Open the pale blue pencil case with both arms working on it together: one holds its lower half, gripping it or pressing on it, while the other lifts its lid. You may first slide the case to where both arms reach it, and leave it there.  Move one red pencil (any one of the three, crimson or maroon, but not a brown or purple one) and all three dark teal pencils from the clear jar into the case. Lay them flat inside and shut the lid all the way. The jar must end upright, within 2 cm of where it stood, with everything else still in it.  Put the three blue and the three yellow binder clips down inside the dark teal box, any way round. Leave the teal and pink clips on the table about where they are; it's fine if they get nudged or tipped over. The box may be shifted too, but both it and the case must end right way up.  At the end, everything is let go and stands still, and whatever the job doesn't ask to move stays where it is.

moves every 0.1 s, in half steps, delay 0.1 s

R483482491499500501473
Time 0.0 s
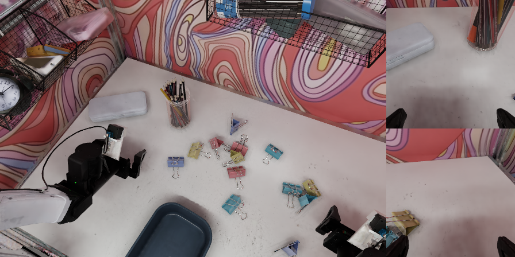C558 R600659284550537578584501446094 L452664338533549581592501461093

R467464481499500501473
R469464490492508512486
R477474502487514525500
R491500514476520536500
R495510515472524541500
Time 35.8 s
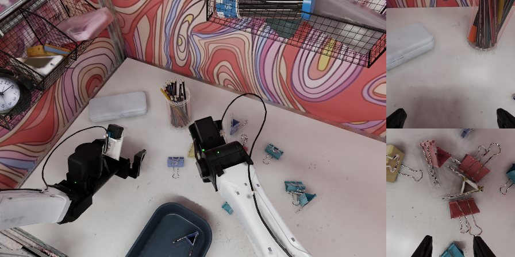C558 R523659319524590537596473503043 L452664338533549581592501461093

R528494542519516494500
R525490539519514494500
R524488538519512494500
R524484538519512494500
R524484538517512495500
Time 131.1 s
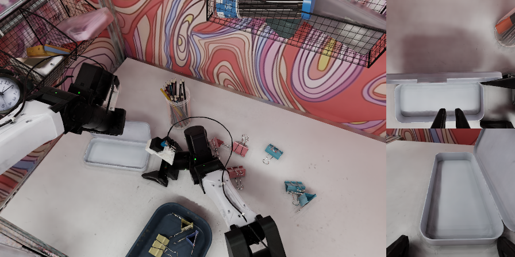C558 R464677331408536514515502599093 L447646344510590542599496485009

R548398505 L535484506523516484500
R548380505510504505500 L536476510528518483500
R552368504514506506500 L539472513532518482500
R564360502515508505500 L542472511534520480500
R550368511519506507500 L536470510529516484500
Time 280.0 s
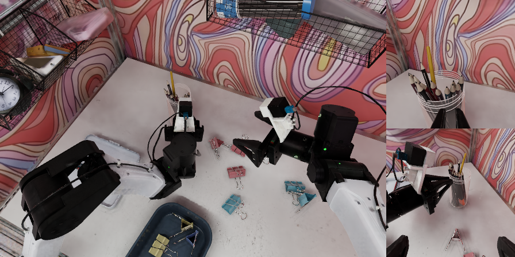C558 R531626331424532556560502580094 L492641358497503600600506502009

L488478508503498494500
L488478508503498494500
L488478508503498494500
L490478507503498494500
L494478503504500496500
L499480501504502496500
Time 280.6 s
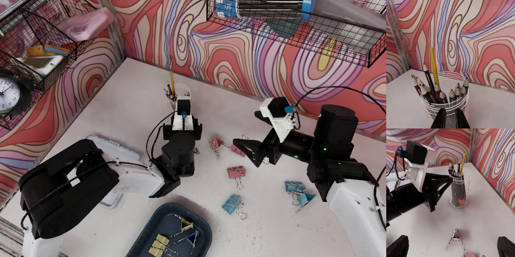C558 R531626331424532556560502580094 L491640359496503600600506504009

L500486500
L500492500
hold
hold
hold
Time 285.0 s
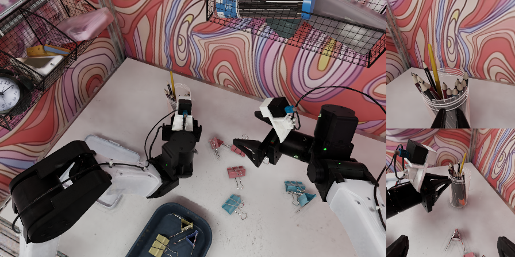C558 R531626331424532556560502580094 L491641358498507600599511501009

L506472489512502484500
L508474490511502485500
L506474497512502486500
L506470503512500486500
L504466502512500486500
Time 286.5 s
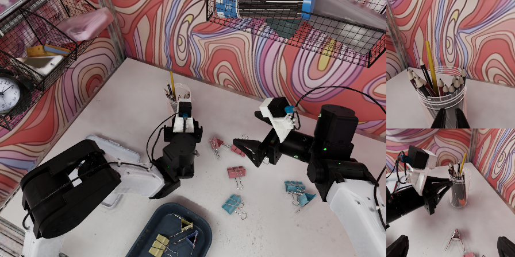C558 R531626331424532556560502580094 L492643358498505600600508502009

L501468501506500492500
L500476500505500493500
L499482499
L499486499
L499490499
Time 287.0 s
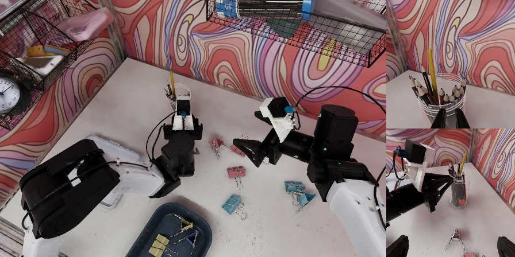C558 R531626331424532556560502580094 L492640359498502600600504502009

L499496499
hold
L500504500
L500504500
L500504500
L500504500
L500504500
L500504500
L501504499
hold
L500504500
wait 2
L504504496486490499500
L512504492475482499500
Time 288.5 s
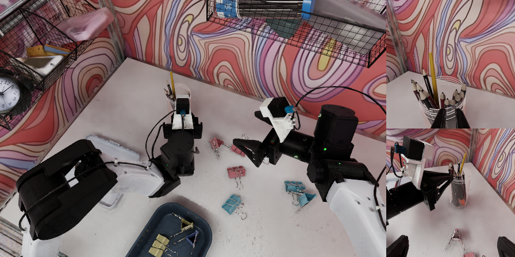C558 R531626331424532556560502580094 L492639359497502600600503503009

L510498493477484499500
L507498493483488499500
L502514496484490503500
L500522503487492504500
L500514508491494502500
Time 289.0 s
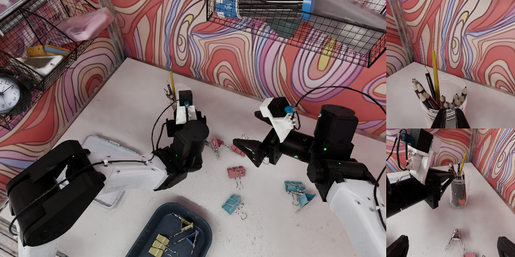C558 R531626331424532556560502580094 L492638360489513599599502511009

L498512510496496501500
L499512511
L501510507
L501512507
L501514507
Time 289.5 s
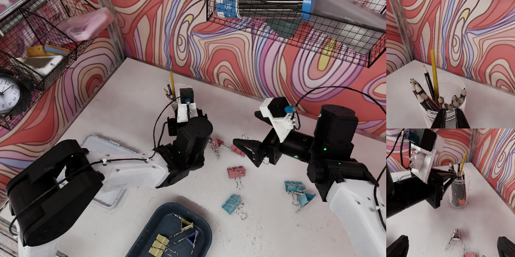C558 R531626331424532556560502580094 L493638360488514598599502512009

L501514507
L501512507
L500514506
L501514504
L500518503
L501514501
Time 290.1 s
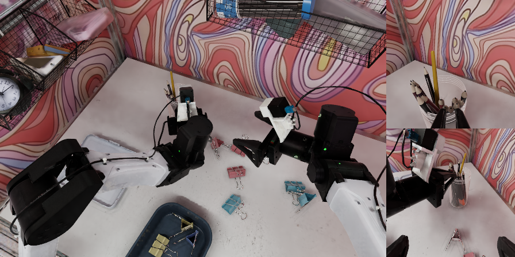C558 R531626331424532556560502580094 L492638361487514598599502512009

L500508500
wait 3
L500498503500498500500
L500498506
L498498510
L495500510
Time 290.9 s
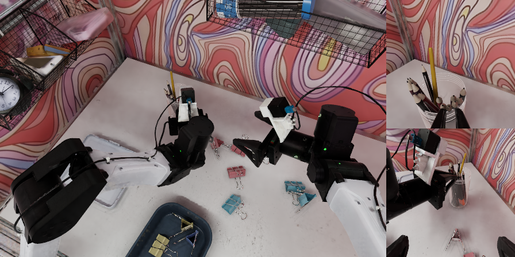C558 R531626331424532556560502580094 L493639361487515598599502513009

L495504510499496501500
L498504510
L500502506
hold
hold
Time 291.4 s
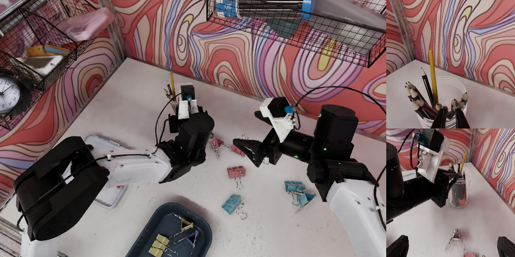C558 R531626331424532556560502580094 L492639363486515598599502514009

hold
hold
L497500503
L497502506
L497502508500498500500
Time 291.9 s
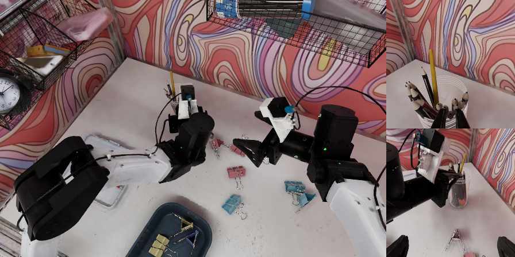C558 R531626331424532556560502580094 L492639363486515598599503514009

L498504510
L500504506
hold
hold
hold
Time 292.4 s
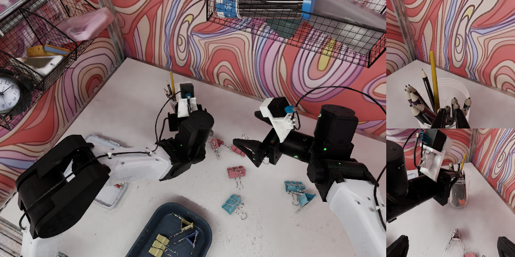C558 R531626331424532556560502580094 L492639365485515598599503515009

L501502499500500500491
L501502499500500500491
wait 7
L502490496
L500480494
L500466492
L499452487
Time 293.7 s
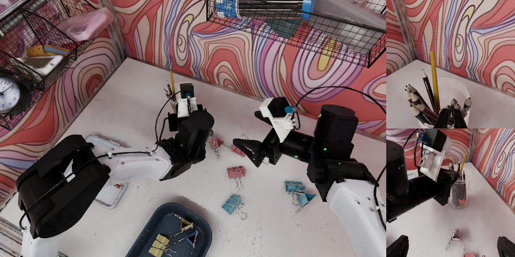C558 R531626331424532556560502580094 L492639365484515598599503516005

L498436483
L495420480
L500424482
L501434486506500495496
L501452489504500496496
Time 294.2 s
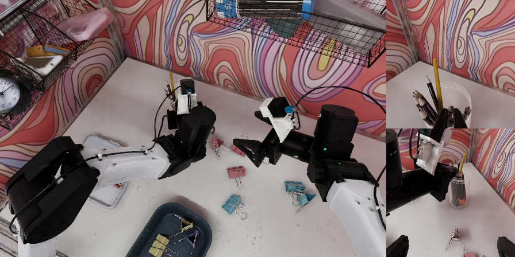C558 R531626331424532556560502580094 L491634364483517597599505516005

L500462492
L500460492504500496496
L500460492506500495496
L502460493506500495496
L502468496504500496496
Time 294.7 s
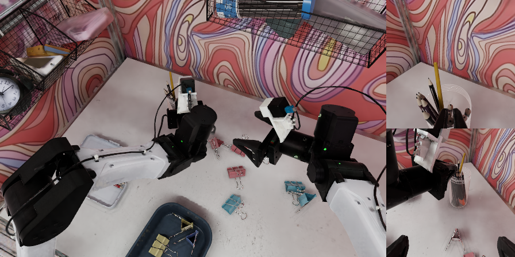C558 R531626331424532556560502580094 L491632363483516597598505517005

L501482499
hold
L500506500
L500508500
L500506500
L500506500
L500506500
L500506500
L500506500
L500506500
L500506500
L500506500
L500506500
L500506500
L500506500
L500506500
L500506500
L504472486498516507496
L507440472498530513496
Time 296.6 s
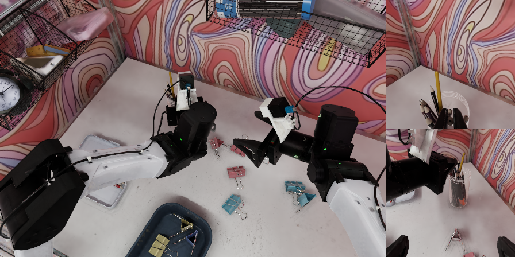C558 R531626331424532556560502580094 L491628362483515597599504517005

L510406461496544517496
L518376457499550514496
L521376454498552515496
L524398454495554524496
L525418453491556529496
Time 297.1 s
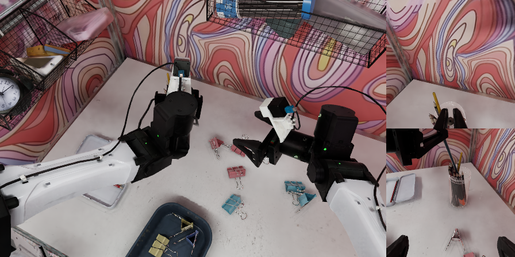C558 R531626331424532556560502580094 L492609355505515599599511493005

L526420455490556531496
L526406455492556526496
L524396452495556524496
L515410454495540518496
L506430459494526517496
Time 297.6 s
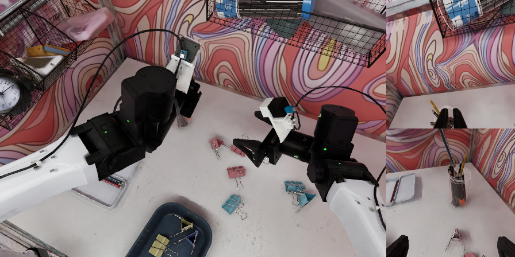C558 R531626331424532556560502580094 L497591346534521592589525462005

L498480464490518528496
L490518468488514540496
L485542468488514549496
L483544467489514550496
L480538466489516548496
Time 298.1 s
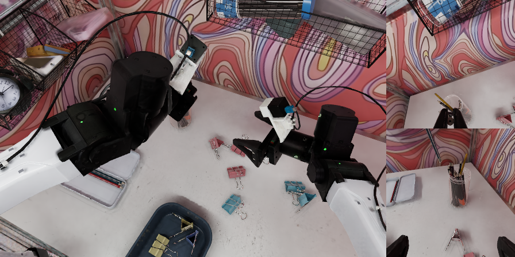C558 R531626331424532556560502580094 L495592342536536586578540451005

L476536468488516546496
L472538466488518546496
L471540465486518545496
L466546463486520545496
L462550461485522543496
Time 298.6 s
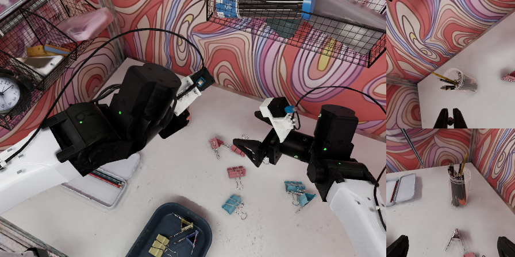C558 R531626331424532556560502580094 L490604336528555579556557440005

L458556460482522543496
L451566458479522543496
L448572458477522543496
L444574456477524543496
L456548470483518529496
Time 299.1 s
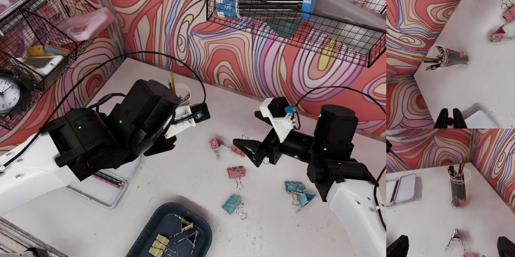C558 R531626331424532556560502580094 L484616329521571568530561427005

L452544471483516526496
L449544468482518525496
L453540469482516522496
L448544466480516523496
L447548465477518526496
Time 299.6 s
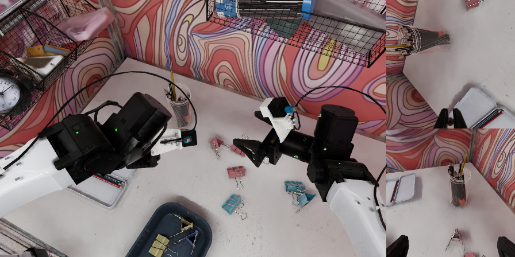C558 R531626331424532556560502580094 L475627323513581557509556418005

L451542466479516522496
L447542465478518520496
L441544459475520520496
L444540462478518517496
L441542459475520520496
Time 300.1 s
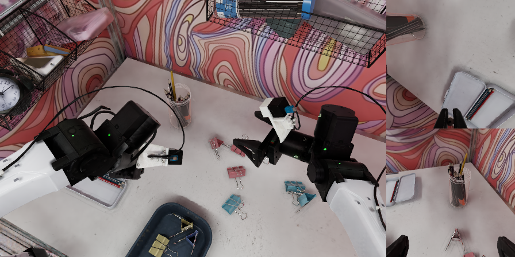C558 R531626331424532556560502580094 L466636317506589545492545411005

L438544456472522520496
L444538459475518517496
L440538455472520517496
L443534455472520514496
L440534455471520513496
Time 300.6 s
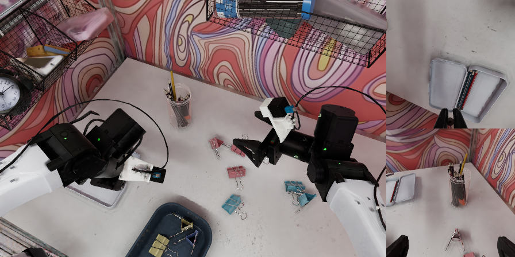C558 R531626331424532556560502580094 L455644311498595532477531408005

L456524464478514509496
L465518467480514507496
L470516470481512506496
L468516470480510505496
L468516470483508505496
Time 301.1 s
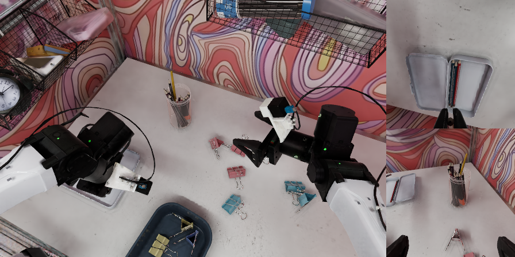C558 R531626331424532556560502580094 L448649307494597522468519407005

L473512470484506503496
L477510472486506502496
L479508476486504502496
L477508475486504502496
L477508475486504502496
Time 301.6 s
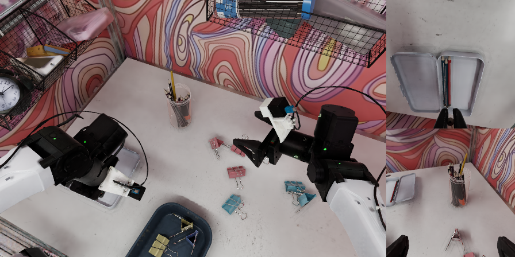C558 R531626331424532556560502580094 L444651305493598518463514408005

L483508475487502501496
L487504480490502501496
L491502481492500500496
L492500483492498500496
L492502483492498500496
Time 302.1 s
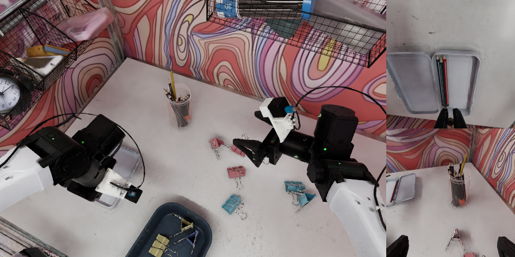C558 R531626331424532556560502580094 L442652304492598516460512409005

L492502483492498500496
L492500485492498500496
L495500488
L496500493
hold
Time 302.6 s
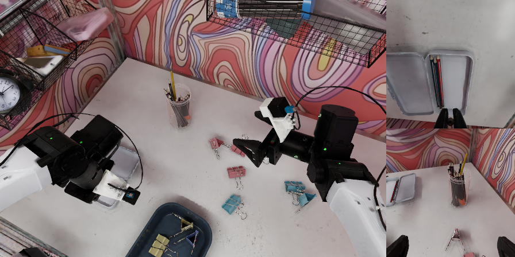C558 R531626331424532556560502580094 L441652302492599512461508408005

hold
hold
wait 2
L499520501
L497540500503500503496
L497556500
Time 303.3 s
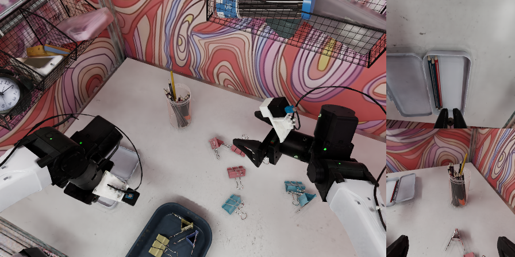C558 R531626331424532556560502580094 L441653301491599511461507408005

L501556504507500502496
L511550512508500500496
L518546516508500500496
L519546518508500500496
L519548515506500500496
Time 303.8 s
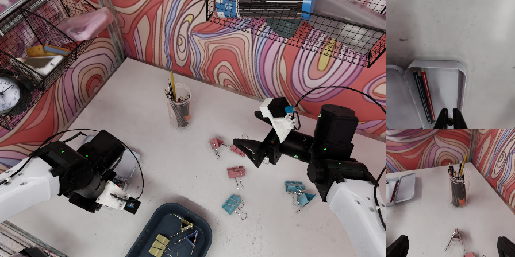C558 R531626331424532556560502580094 L440663300490599510461506408005

L515538511
L516534512
L517534509
L515536508
L514530504
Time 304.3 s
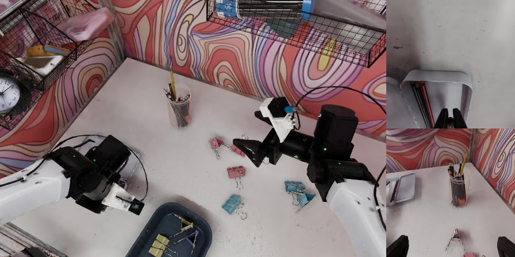C558 R531626331424532556560502580094 L440669301489599512461506408005

L513526505
L513526505
L513528505
L513530502
L511526501
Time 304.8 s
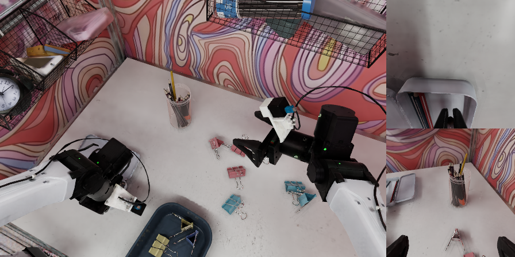C558 R531626331424532556560502580094 L441672301489599512461507408005

L511522501
L511516501
L510514502
L510512499
L510512499
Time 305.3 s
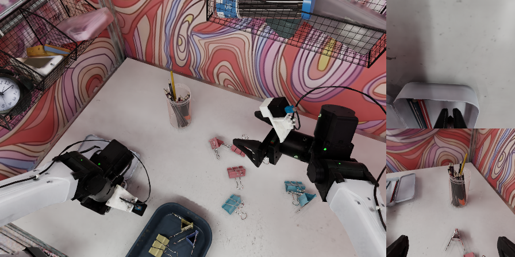C558 R531626331424532556560502580094 L441674302489599512461507408005

L508510500
L507506499
L507504499
L506502497
L504500499
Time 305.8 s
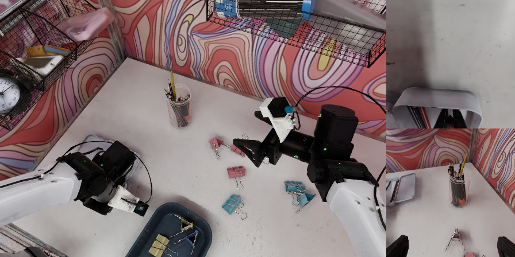C558 R531626331424532556560502580094 L442675302489599513461507408005

hold
hold
L500498497499500499518
L500496497499500499518
L496466501500500500514
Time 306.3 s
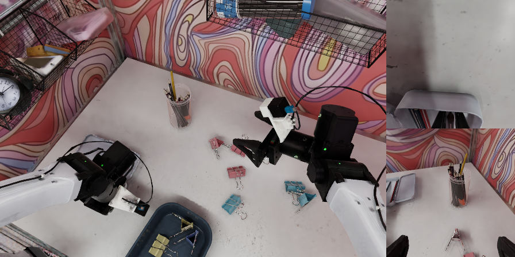C558 R531626331424532556560502580094 L443675302491599512461508408015

L489436502
L489412521
L491398541506500500500
L490428560503500500500
L487458572500502500500
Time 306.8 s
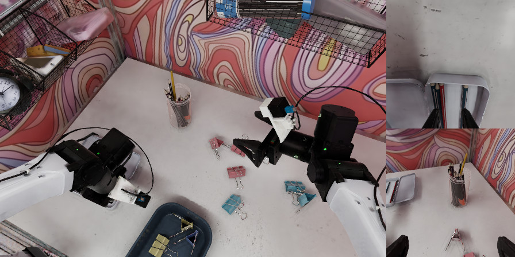C558 R531626331424532556560502580094 L446664306496599514462511408022

L487484563
L494492568497506500500
L500488578500506497500
L500484578504504496500
L502486582504504496500
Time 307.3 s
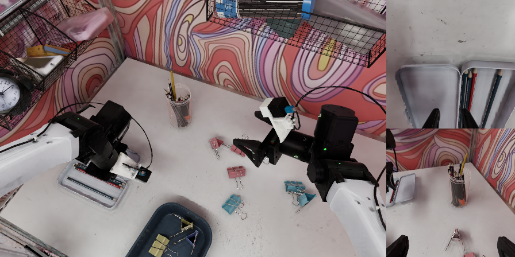C558 R531626331424532556560502580094 L447662319499599511462510408022

L500488584503504494500
L499488579504504496500
L497500568503504497500
L496510552
L495510539
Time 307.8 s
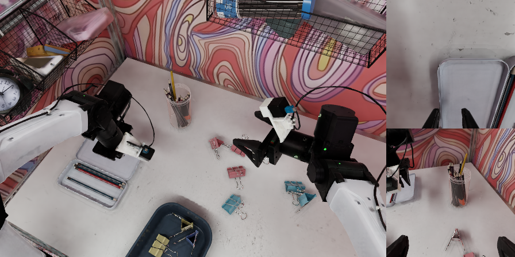C558 R531626331424532556560502580094 L449663333505599510462511408022

L491514529
L490512525507500502500
L489514524507500502500
L486512518506498503500
L482516510503498506500
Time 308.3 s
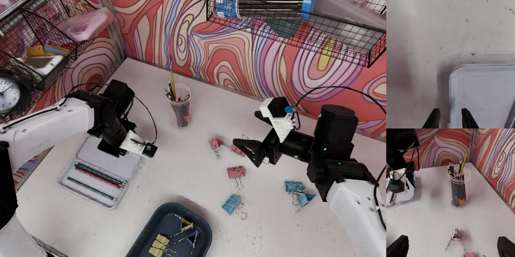C558 R531626331424532556560502580094 L450667336507599511461513409022

L481518509501498507500
L481520509501498507500
L483522508501498507500
L483520508501498507500
L483514508501498507500
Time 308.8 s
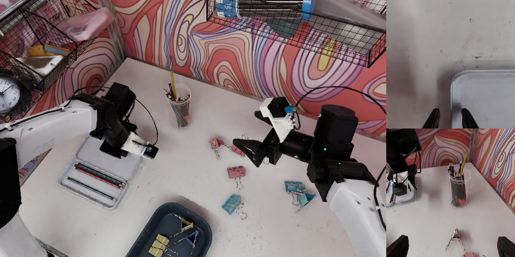C558 R531626331424532556560502580094 L451670337507599511461513409022

L483508508503498506500
L481504506501500507500
L480502505501500507500
L480502505501498507500
L480502505501498507500
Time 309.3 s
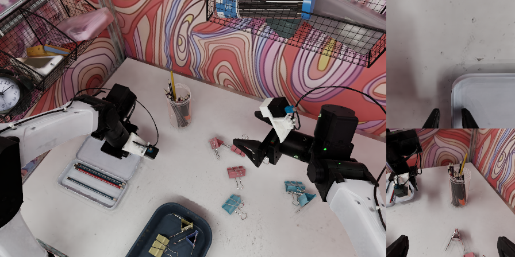C558 R531626331424532556560502580094 L451671337507599511461513409022

L481502503501498507500
L484502503501500507500
L489502502
L493500501
hold
